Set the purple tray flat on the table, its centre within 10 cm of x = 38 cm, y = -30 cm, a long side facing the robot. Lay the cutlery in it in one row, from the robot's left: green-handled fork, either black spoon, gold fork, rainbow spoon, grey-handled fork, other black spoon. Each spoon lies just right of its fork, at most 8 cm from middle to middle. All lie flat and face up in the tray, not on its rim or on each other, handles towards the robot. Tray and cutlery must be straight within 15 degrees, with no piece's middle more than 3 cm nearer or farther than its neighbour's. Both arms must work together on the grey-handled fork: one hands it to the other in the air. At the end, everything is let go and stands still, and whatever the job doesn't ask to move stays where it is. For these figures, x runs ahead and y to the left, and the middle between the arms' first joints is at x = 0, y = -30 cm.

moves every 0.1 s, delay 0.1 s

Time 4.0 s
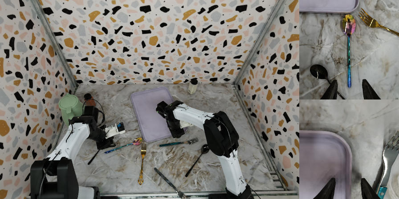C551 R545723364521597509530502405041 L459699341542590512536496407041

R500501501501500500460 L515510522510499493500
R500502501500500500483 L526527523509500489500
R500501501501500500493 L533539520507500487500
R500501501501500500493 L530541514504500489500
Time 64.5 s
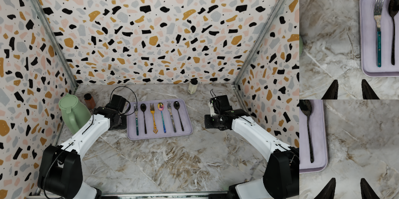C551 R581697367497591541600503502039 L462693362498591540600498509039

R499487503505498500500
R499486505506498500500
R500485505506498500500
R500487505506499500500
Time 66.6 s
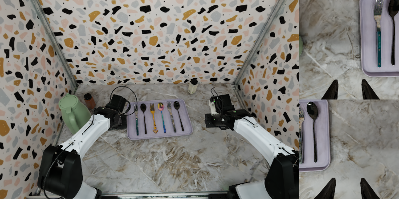C551 R581693368495589546600503504039 L462693362498591540600498509039

hold
hold
hold
hold
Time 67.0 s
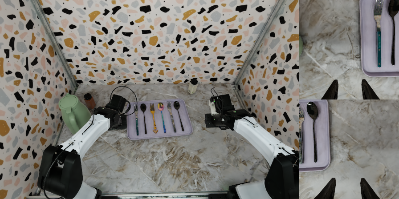C551 R581693368495589546600503504039 L462693362498591540600498509039

hold
hold
hold
hold
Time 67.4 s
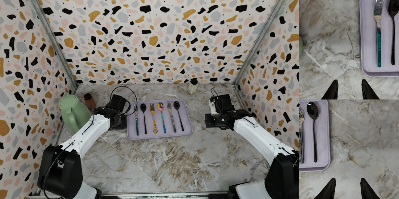C551 R581693368495589546600503504039 L462693362498591540600498509039

done
